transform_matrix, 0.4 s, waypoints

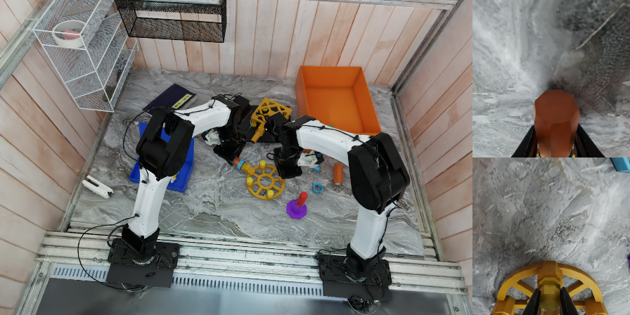R 281 -100 42, 1 0 -100, -97 -26 -1, 18. L 336 70 25, -9 -14 -99, 86 -51 -1, 30. Camera -186 33 894, 52 3 -85, 7 -100 1
right matrix: 0.259 -0.966 0.009 0.281 -0.966 -0.259 0.001 -0.100 0.001 -0.009 -1.000 0.042; gripper: 0.018
left matrix: 0.501 0.860 -0.093 0.336 0.848 -0.510 -0.143 0.070 -0.170 -0.007 -0.985 0.025; gripper: 0.030

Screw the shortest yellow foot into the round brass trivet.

right matrix: 0.293 -0.956 0.005 0.280 -0.956 -0.293 0.004 -0.099 -0.002 -0.006 -1.000 0.042; gripper: 0.036
left matrix: 0.489 0.868 -0.085 0.338 0.855 -0.497 -0.150 0.069 -0.173 0.001 -0.985 0.025; gripper: 0.000
